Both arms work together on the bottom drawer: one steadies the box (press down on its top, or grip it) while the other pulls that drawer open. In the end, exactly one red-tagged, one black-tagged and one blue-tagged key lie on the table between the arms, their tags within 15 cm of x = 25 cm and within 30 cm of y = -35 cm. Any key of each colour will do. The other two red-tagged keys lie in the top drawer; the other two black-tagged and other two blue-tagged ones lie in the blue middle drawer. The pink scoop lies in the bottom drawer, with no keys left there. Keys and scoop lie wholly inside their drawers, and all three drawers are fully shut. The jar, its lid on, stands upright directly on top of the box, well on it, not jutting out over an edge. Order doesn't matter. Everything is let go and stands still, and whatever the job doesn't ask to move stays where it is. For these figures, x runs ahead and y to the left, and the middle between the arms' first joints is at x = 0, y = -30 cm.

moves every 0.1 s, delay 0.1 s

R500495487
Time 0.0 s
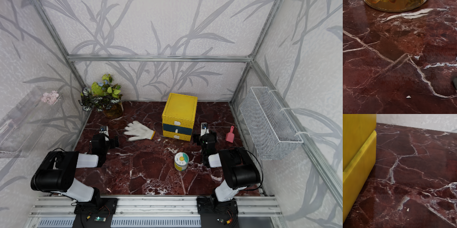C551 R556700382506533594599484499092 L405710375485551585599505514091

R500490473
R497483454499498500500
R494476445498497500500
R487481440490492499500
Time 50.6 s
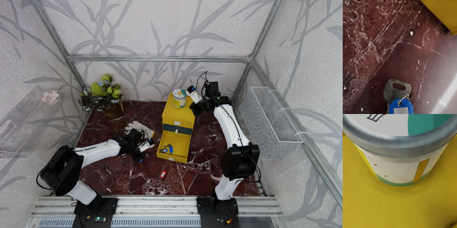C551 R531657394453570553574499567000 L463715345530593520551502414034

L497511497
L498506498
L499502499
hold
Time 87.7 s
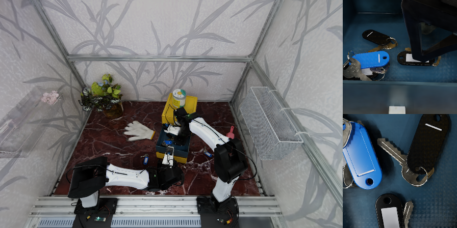C551 R515695361479597512540497592045 L505694338518539590598502480012

R494509496
R494509495
R495513495
R497516496
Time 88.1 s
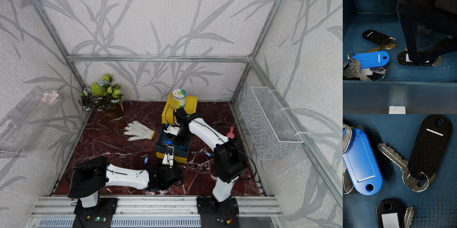C551 R514696361478597512539498592045 L505694338518539590598502480012

R499515498
R500513500
R499507501
R499505501
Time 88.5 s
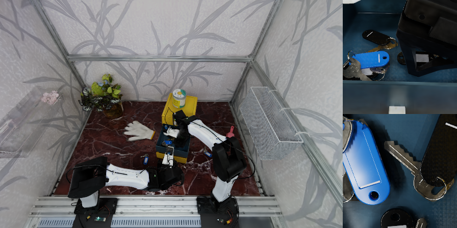C551 R514700359477597510539500592045 L505694338518539590598502480012

R500505501500500500460
R501505500500501500460
R502505500500501499476
R502505499500501499481
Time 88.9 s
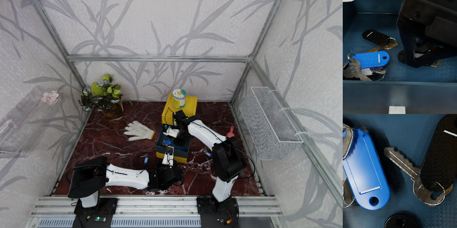C551 R513700360476597510539500592021 L505694338518539590598502480012

R502505499500500499481
R502505499500500499481
R502495500
R502486500
R502478500
R502471501
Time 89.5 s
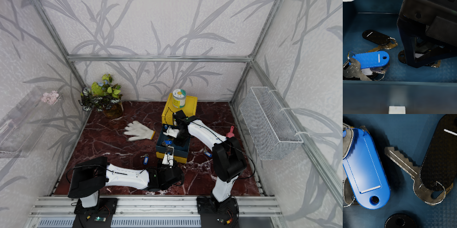C551 R513699359477597510539501592021 L505694338518539590598502480012

R501475502
R502483500
R503490498
R502490499
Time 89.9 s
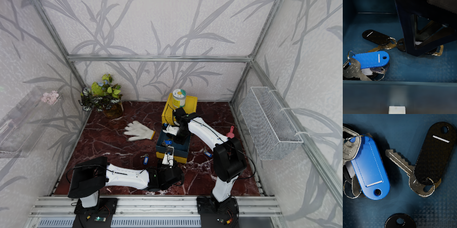C551 R513695360476597510539500592021 L505694338518539590598502480012

R502490500
R501491502
R501493502
R501495501
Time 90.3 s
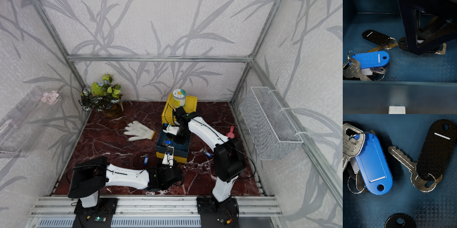C551 R513694360477597509540501592021 L505694338518539590598502480012

R501496501
R501497501
R500497501
R500497501
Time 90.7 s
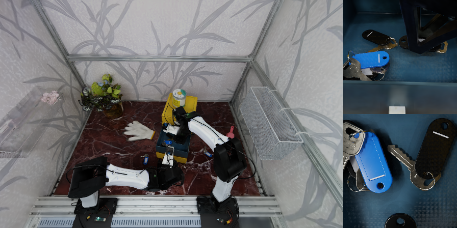C551 R513693360477597509540501592021 L505694338518539590598502480012

R499497501
R500497501
R499498501
hold
hold
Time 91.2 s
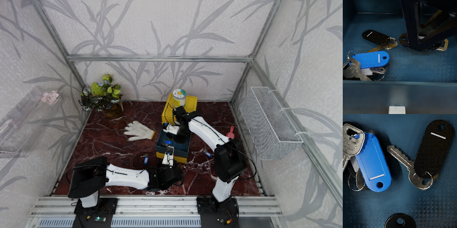C551 R513693360477597510540500592021 L505694338518539590598502480012

hold
R499487497501500503490
R498473493503500506490
R500454485504502510490
R501442478505504514490
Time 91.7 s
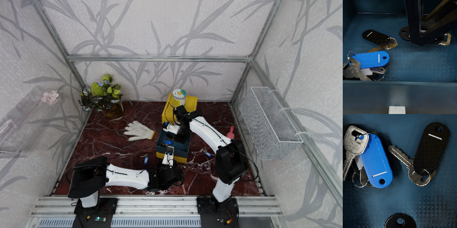C551 R513686359474595514540497592021 L505694338518539590598502480012

R517454471501515511490
R532473466497526506490
R545497465491535501490
R552515464487540497490
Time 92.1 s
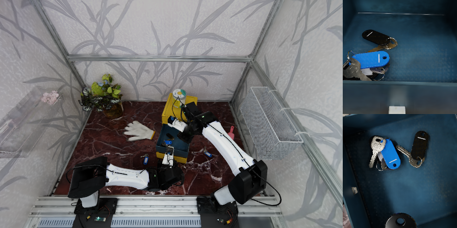C551 R520669350467590527555496583021 L505694338518539590598502480012

R555529467486541495490
R557535469487541494490
R551548473490534495490
R544557478492526496490
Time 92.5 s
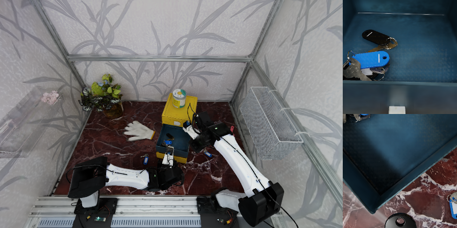C551 R535675341479594528580500560021 L505694338518539590598502480012

R532567485495516497490
R523569494498509498490
R516564500502504500490
R513558504504502500490
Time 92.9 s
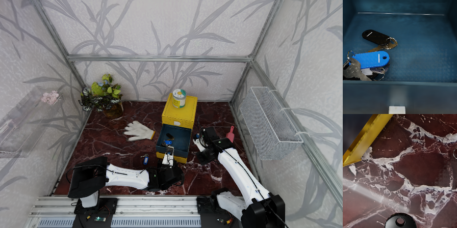C551 R546695332487597522589502545021 L505694338518539590598502480012

R509546507505500501490
R505537509505499501490
R502530509505499501490
R500529507503499501490
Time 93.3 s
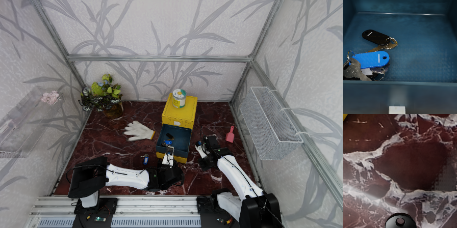C551 R550709332489596525590499543021 L505694338518539590598502480012

R499527504
R500525503
R500518502500499501516
R500513501500499501516
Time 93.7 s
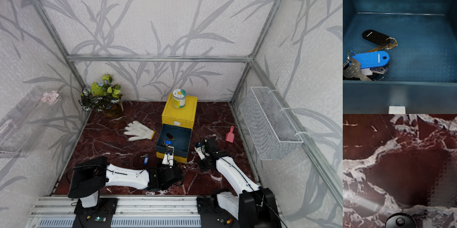C551 R550715333488596527590499544021 L505694338518539590598502480012

R500510499499500501514
R499511497
R500511495
R500511494497500500500
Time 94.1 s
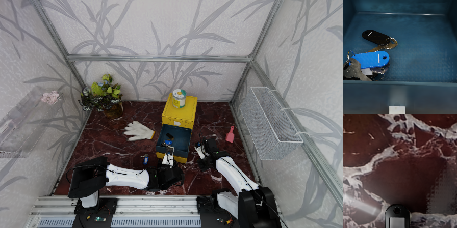C551 R550715334488595528590498544035 L505694338518539590598502480012

R500510494497500500500
R500506497
R500502499
hold
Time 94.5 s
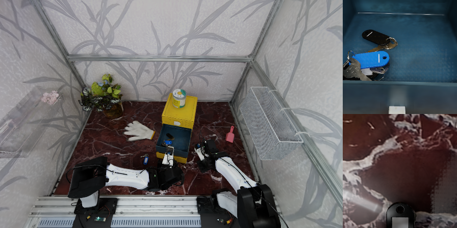C551 R550717333488596526590499544035 L505694338518539590598502480012

hold
hold
R500485499
R501471499
R512462511501492500507
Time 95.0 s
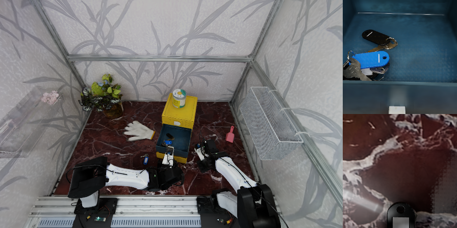C551 R550716332488596525590500544035 L505694338518539590598502480012

R524460525502485500507
R535471531501477500500
R535481531500469499500
R526487525500468500500
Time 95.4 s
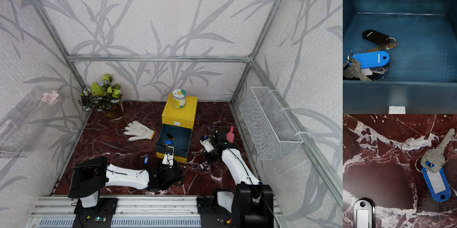C551 R562706343485595526585499552042 L505694338518539590598502480012

R518487521501469501500
R506489511501477501500
R499492503501485501500
R494494498500491501500
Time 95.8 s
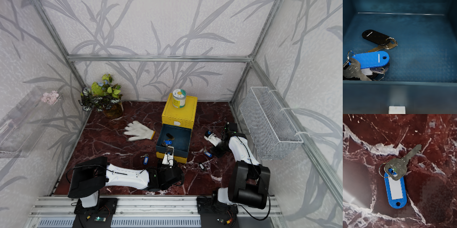C551 R567704349480595523572498570042 L505694338518539590598502480012

R495495497499494501500
R496495498499496501500
R496495499499497502500
R496495500
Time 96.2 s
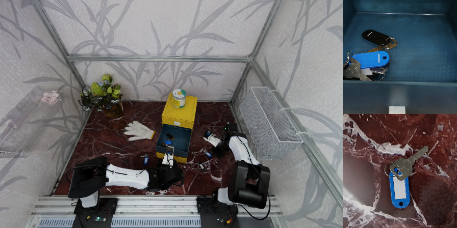C551 R567704348478595522569499572042 L505694338518539590598502480012

R497496501
R498498500
hold
hold
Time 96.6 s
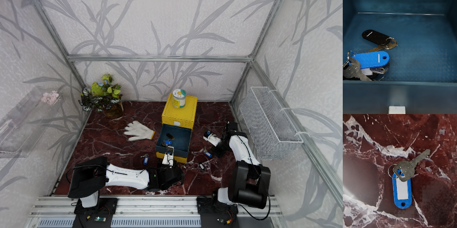C551 R566703348477595522568500573042 L505694338518539590598502480012

hold
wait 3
R497510505501497500496
R492519509501494500500
R490530512502492500500
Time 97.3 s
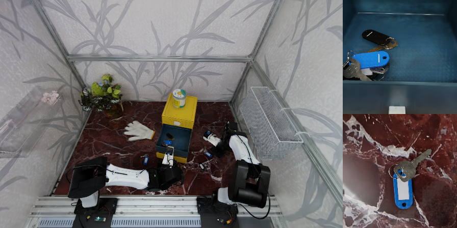C551 R566704349477595521568500574039 L505694338518539590598502480012

R488537512502490501500
R492536507502493501500
R496530505503496500500
R498518504503498500500
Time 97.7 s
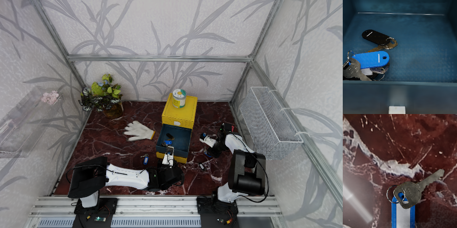C551 R563713352474595518562502578038 L505694338518539590598502480012

R498510503503498499500
R498506501
R498506498
R498506496
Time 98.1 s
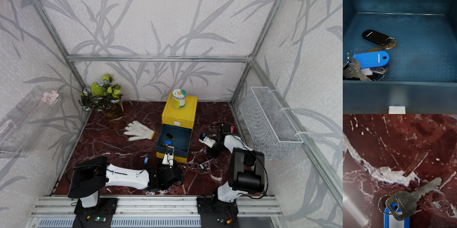C551 R563715353474594521561499579038 L505694338518539590598502480012

R498506495
R498510495
R500513497
R500514498
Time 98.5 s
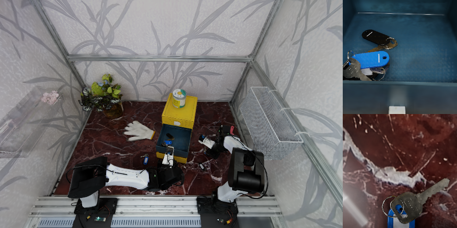C551 R562718352474594520561499580038 L505694338518539590598502480012

R501514499
R501509500
R501504502
R501503502501500500462
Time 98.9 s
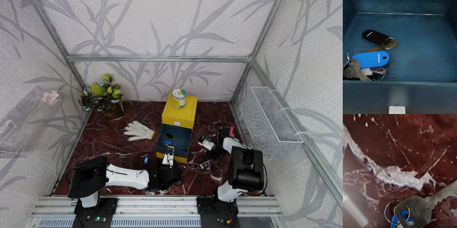C551 R562720352474594520560500580038 L505694338518539590598502480012

R501503501500501500462
R501504500500501500480
R502504499499501500480
R502503499499501500480
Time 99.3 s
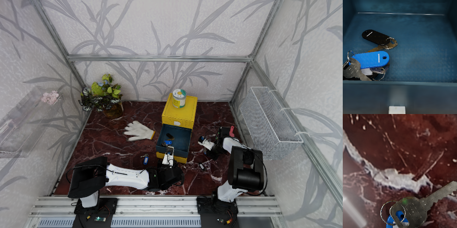C551 R562720352474594521560499580021 L505694338518539590598502480012

R501494499
R500485499
R501477500
R501469501
R502472503
R501478502
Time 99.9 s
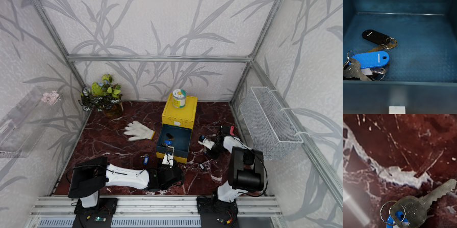C551 R562717352473594519560501580021 L505694338518539590598502480012

R501486500
R501489500
R502488502
R502488503
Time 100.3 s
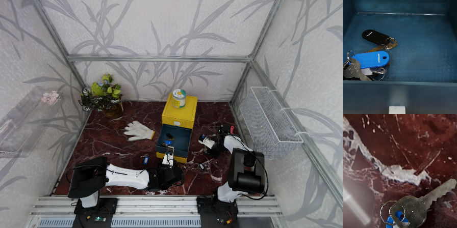C551 R562716351473595518560502580021 L505694338518539590598502480012

R502489504
R501492503
R501497501
hold
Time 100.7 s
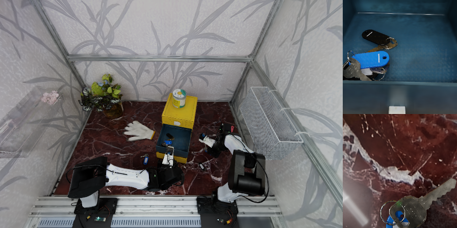C551 R562713352474594520560500580021 L505694338518539590598502480012

hold
hold
hold
R496485499501495500490
R493469497501490501490
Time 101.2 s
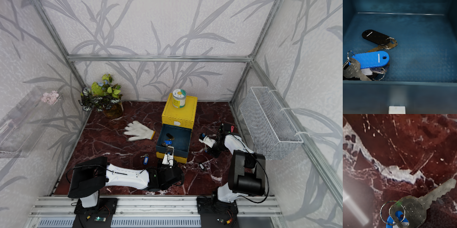C551 R562712352473594519560501580021 L505694338518539590598502480012

R488449494502484502490
R482437489502478504490
R477434482500474505490
R474436477497473506490
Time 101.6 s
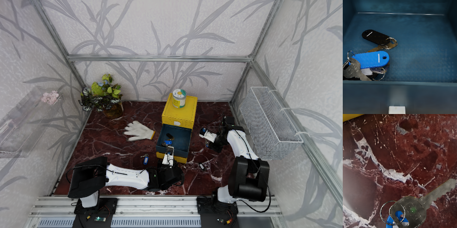C551 R560693354471593522547494588021 L505694338518539590598502480012

R464442476495474506490
R456448477494475506490
R441467484493481506490
R434485491492488506490
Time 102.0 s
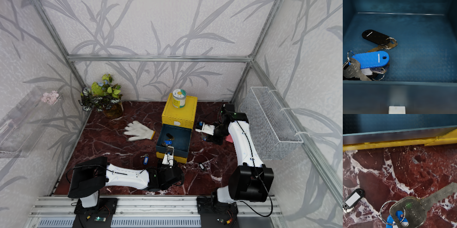C551 R548672352464592517523491597021 L505694338518539590598502480012

R430502499491495505490
R430506507492501504490
R431507515495504503490
R432507521498506502490
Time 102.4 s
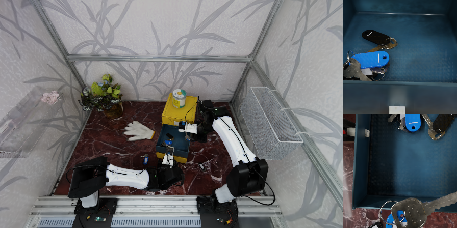C551 R527672350460592507514498599021 L505694338518539590598502480012

R449526521500507501490
R465545519500507501490
R484554514500506500490
R494555513500505500490
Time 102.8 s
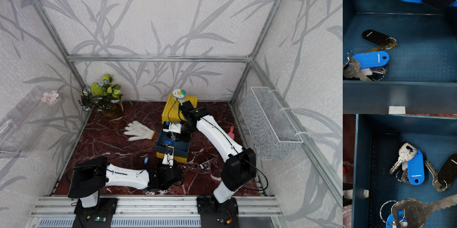C551 R511681353460591506517501599021 L505694338518539590598502480012

R495544513502503501490
R495535512503502501490
R495528511503501501490
R496526509
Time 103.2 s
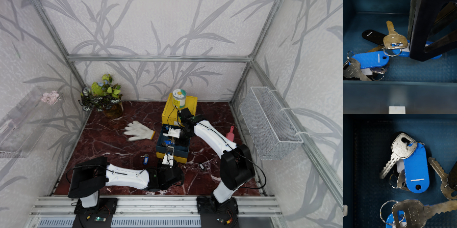C551 R511690354460591507519501598021 L505694338518539590598502480012

R498521507501500500516
R498516505500500500516
R499513503500500500514
R499513501
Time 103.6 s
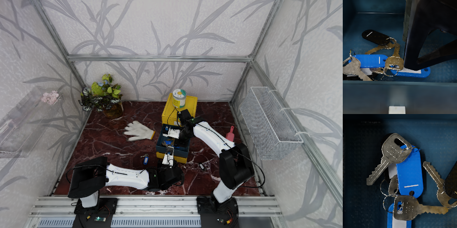C551 R510693356459591509519498598035 L505694338518539590598502480012

R500513500
R500513500
R500511500
R500507500
